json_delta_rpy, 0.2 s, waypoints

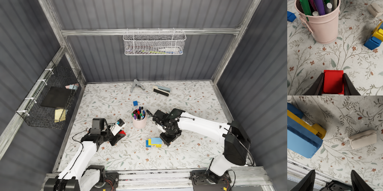R 177 -88 101, -3 -4 -100, 60 -80 2, 60. L 231 193 91, 42 -60 -68, -82 -58 1, 31. Camera -128 60 889, 63 -1 -77, -3 -100 -1

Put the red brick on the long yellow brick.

{"right": {"position": {"x": 9.4, "y": -9.0, "z": 3.6}, "rotation": {"roll": 1.5, "pitch": -1.4, "yaw": -10.5}}, "left": {"position": {"x": -9.8, "y": -38.5, "z": 16.1}, "rotation": {"roll": -1.9, "pitch": -1.1, "yaw": -11.3}, "grip": 0.20}}
